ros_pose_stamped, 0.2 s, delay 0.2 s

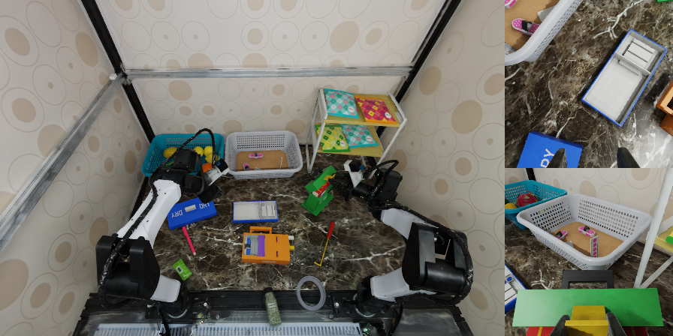R 394 -251 188, 69 68 -25, 70 -71 0, 28. L 341 186 189, 37 -51 -78, -81 -59 1, 37. Camera -122 65 875, 64 0 -77, 0 -100 0
right_pose: {position: {x: 0.3944, y: -0.2506, z: 0.1877}, orientation: {x: -0.732, y: -0.301, z: -0.565, w: 0.232}}
right_gripper: {position: 0.0277}
left_pose: {position: {x: 0.3408, y: 0.1857, z: 0.1888}, orientation: {x: 0.840, y: -0.427, z: 0.297, w: 0.154}}
left_gripper: {position: 0.0367}

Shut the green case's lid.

right_pose: {position: {x: 0.3932, y: -0.2494, z: 0.1818}, orientation: {x: -0.736, y: -0.303, z: -0.559, w: 0.232}}
right_gripper: {position: 0.0404}
left_pose: {position: {x: 0.3408, y: 0.1856, z: 0.1889}, orientation: {x: 0.840, y: -0.427, z: 0.297, w: 0.155}}
left_gripper: {position: 0.0371}
